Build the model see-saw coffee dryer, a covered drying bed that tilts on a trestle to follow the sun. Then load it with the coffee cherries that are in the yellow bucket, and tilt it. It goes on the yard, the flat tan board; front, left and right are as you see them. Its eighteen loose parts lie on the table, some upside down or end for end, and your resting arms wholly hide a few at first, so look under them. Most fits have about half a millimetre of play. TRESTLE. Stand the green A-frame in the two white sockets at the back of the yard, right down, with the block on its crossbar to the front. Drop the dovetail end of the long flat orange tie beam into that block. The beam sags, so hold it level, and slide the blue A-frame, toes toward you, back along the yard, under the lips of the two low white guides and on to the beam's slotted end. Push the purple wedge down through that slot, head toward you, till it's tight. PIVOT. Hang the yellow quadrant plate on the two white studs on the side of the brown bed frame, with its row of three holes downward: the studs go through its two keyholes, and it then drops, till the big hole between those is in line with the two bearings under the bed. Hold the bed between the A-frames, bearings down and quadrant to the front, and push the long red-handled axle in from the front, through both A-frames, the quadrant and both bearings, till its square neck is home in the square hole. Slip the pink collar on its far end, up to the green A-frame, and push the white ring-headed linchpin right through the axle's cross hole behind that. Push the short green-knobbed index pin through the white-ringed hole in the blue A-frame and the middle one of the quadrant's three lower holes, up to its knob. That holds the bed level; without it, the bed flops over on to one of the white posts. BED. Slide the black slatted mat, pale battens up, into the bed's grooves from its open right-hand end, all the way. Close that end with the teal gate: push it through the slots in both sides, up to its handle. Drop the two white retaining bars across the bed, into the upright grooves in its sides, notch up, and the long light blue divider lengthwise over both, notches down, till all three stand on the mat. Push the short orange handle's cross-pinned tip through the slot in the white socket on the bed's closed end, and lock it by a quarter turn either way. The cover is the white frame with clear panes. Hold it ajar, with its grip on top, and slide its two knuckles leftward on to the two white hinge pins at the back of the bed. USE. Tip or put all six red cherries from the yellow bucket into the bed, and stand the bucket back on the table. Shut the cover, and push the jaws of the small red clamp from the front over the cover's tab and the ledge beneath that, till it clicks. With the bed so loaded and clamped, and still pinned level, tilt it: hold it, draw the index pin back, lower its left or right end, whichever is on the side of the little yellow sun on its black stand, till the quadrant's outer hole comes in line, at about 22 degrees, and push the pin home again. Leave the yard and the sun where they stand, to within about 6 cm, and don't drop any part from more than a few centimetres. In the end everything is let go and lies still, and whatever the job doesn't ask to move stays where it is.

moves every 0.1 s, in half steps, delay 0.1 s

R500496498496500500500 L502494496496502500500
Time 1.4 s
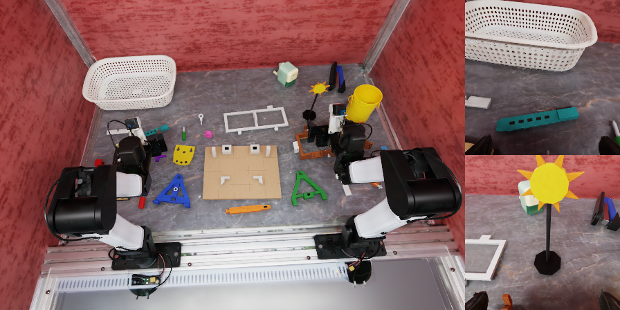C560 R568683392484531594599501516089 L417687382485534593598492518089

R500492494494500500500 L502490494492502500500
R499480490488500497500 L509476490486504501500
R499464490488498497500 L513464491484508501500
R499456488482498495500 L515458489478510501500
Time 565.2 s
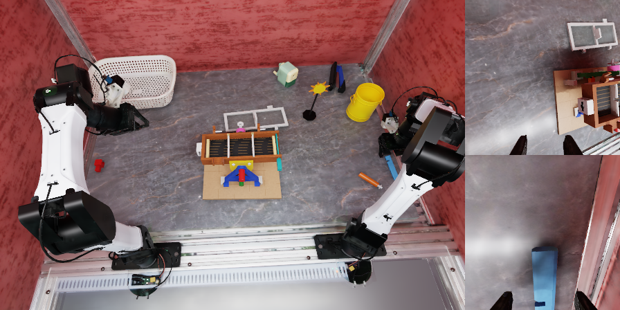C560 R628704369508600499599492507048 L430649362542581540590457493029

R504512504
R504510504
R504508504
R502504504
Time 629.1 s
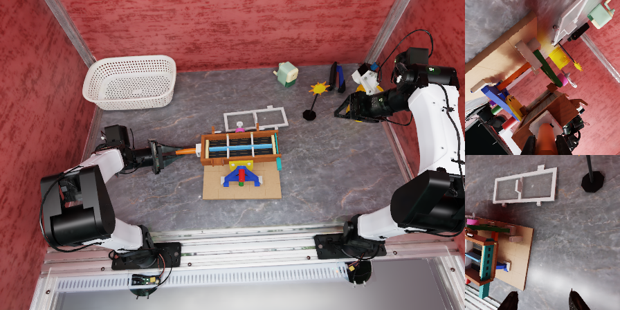C560 R569649371453582534588543518039 L455677357589530535493434575016

L495492512528498506490
L495492510522498505490
L495492510520498505490
L496492508518498505490
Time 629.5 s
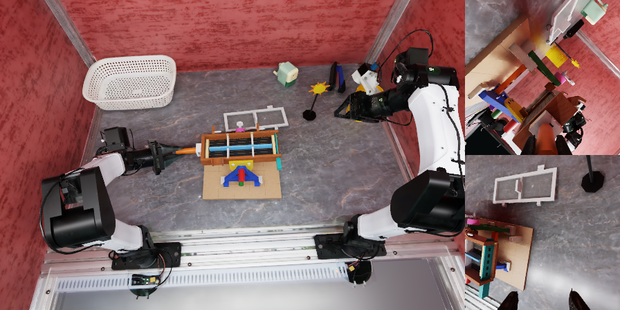C560 R569649371453582534588543518039 L455677358589527537492429570016

L496492508516498505490
L496492508514498505490
L496492508512498505490
L496494508508498504490
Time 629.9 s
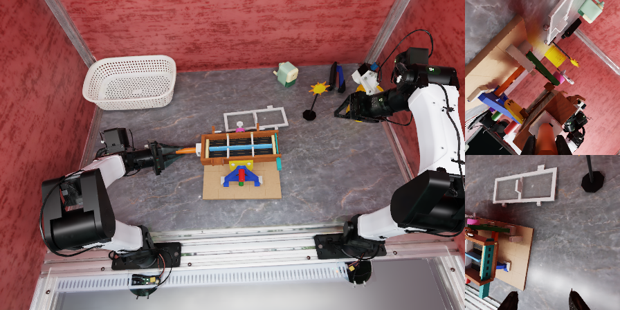C560 R569649371453582534588543518039 L455677358588526538493426567016

L496494506506500502490
L496496506
L498496506
R495486510500500502500 L502498504502500500525
R489470521498502504500 L506502500500500498525
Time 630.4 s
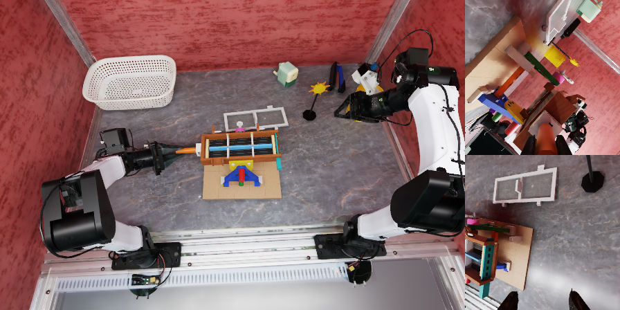C560 R569649371453581534588543518039 L454677358588526539493425566017

R473462552498506506500 L508502498500500498521
R454464573493510510500 L513502491
R429480590490518507500 L509500488496504498500
R414494601486526505500 L503496488496506498500
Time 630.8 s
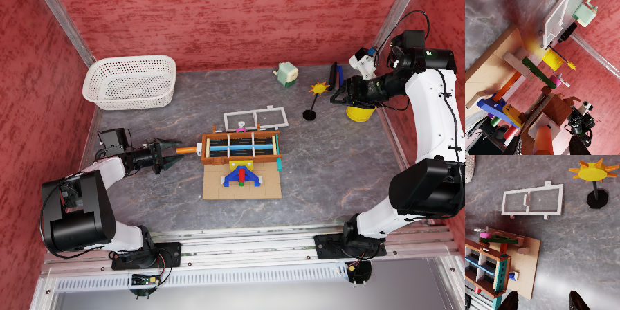C560 R564642380451580535587546517039 L453677359587527542492424565039

R404514595486528495500 L499496486496506498500
R404528591491532487500 L501494488496506496500
R410550573493528478500 L505494486496508496500
R414562563498526470500 L507496484496508494500
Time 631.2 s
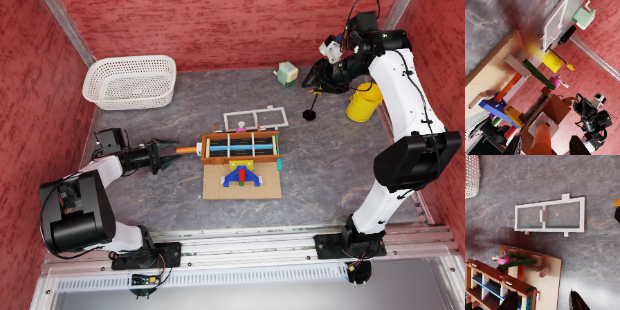C560 R548643392452582532588547510039 L451677359586528543492424564039

R425576554502518466500 L507494484496508494500
R433584548506514464500 L507494484496508492500
R443590543508508462500 L509492485496508492500
R449596541510504463500 L509490486496508492500
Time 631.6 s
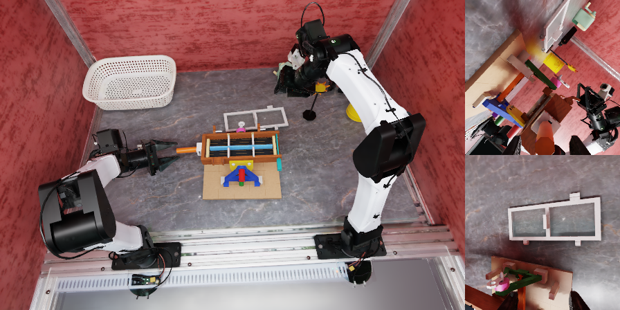C560 R529656397466589530594534506039 L450677358585529543493424564039

R456602537510500465500 L509490486497510490500
R462608538510498469500 L509490486497510490500
R470614536510498471500 L509490485495510490500
R474618537508496472500 L511492483495508488500
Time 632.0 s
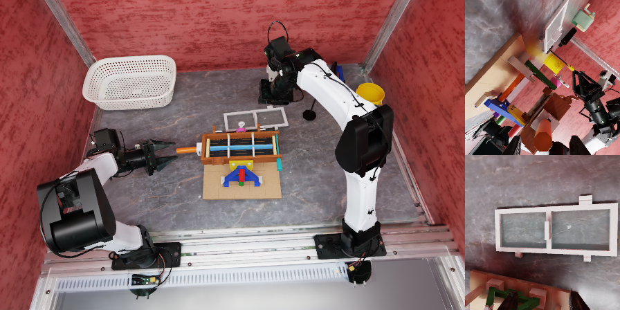C560 R518671400477593530597521510039 L448676358585530543494423564040

R480612537507498478500 L511490483495508488500
R486606537507498482500 L511490485495508488500
R494586534509498486500 L511490485495508488500
R500572532509500488500 L511488487495510488500
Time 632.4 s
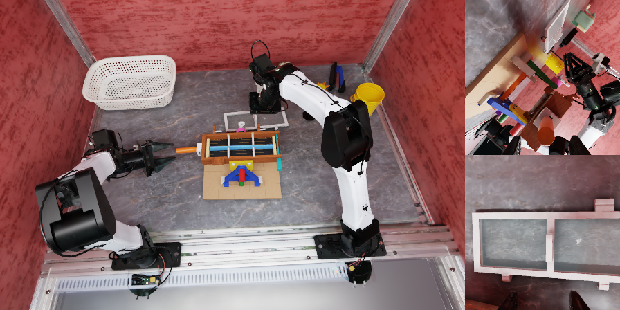C560 R514688404483594529598514512039 L447676357585530543495423564040

R503548522509500488500 L511488485495508486500
R505530516507500490500 L511488485495508486500
R508522508505500490500 L511488485495508486500
R510520507505500490500 L511488485495508486500
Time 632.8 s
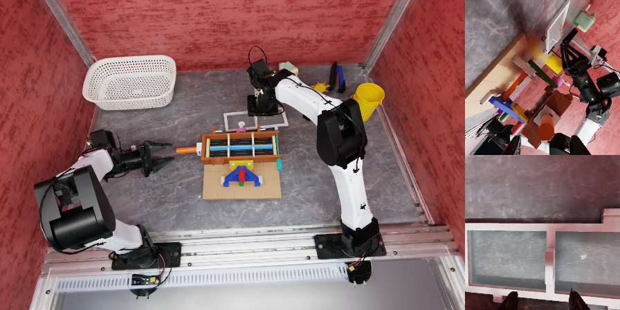C560 R513693406484594531598513513039 L446676356585531543495424564040

R510520505503500490500 L509486486497508486500
R510520505503500490500 L511486485495508486500
R510520501503500490500 L509486485495508486500
R508516498500498492500 L509486486495508488500
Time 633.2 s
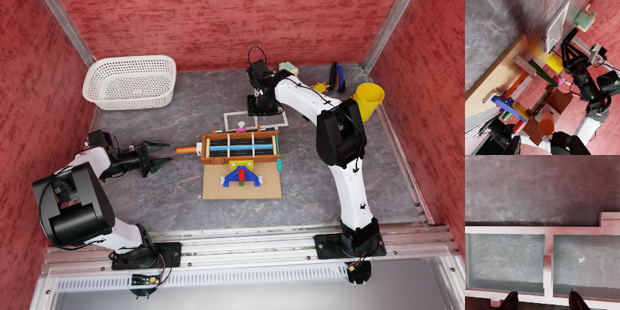C560 R513694407485594532599511513039 L444676356585531542496423564040

R504508498 L503488488494508494500
L501492490492510500500
L494496494493512514500
R500496502 L490502493492516526500
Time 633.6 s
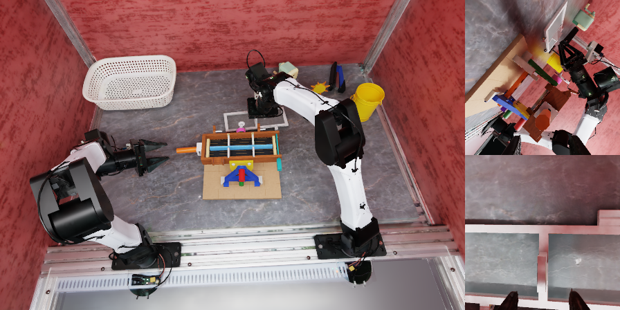C560 R514696407488594532599508513039 L442675357585533541499422563040

R500496502 L486500495498522538500
R500496502 L482498497499526546500
R498496502 L480488499507532554500
R500496502 L480482499511536559500
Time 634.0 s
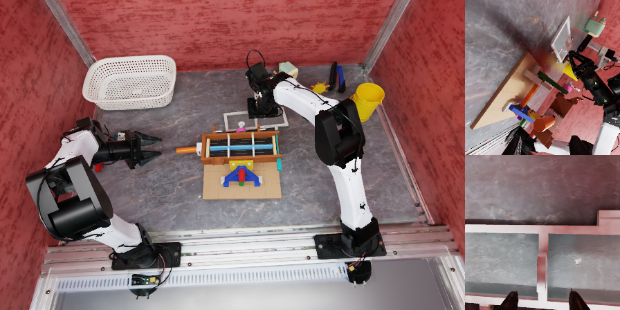C560 R514696407488594532599508514039 L436673360578549539522421557040

R498496502 L482468497516540563500
R498496502 L484458493518544563500
R498496500 L491444489524548564500
L493432486528550562500
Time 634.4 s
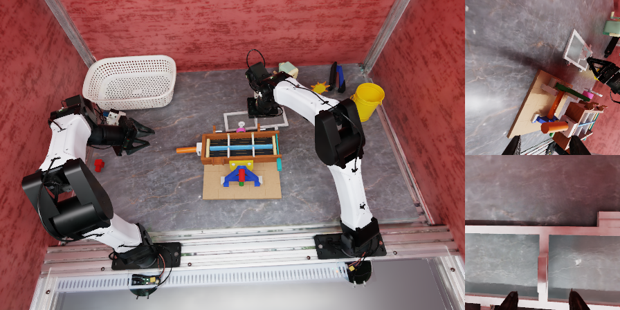C560 R514695407488594532599508514039 L430668363565566537551426543040

L503428480531550558500
L509428479529548552500
L515440477523542543500
L519450477520538535500
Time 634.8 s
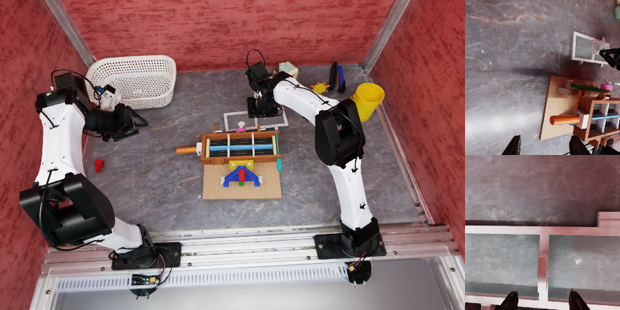C560 R514695407488594532599508514039 L427654364548579540581444514040

L521474479515532525500
L521488481511526519500
L521498485505520510500
L521502487502514504500
